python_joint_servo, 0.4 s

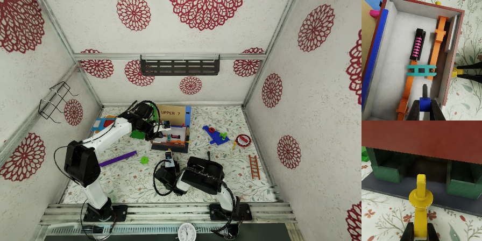R joints 67 119 40 41 58 29, 281 1 35, 95 9 -30, 10 -99 3, 12. L joints -27 104 89 -50 23 54, 353 49 170, 17 -52 -84, -98 -9 -15, 11. Camera -130 -64 879, 64 0 -77, -1 -100 0
right.servo_j([1.172, 2.079, 0.706, 0.723, 1.004, 0.511])
right.gripper.move(0.012)
left.servo_j([-0.476, 1.814, 1.548, -0.880, 0.403, 0.938])
left.gripper.move(0.011)

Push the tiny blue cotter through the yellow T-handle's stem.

right.gripper.move(0.000)
left.servo_j([-0.480, 1.839, 1.526, -0.829, 0.399, 0.934])
left.gripper.move(0.000)
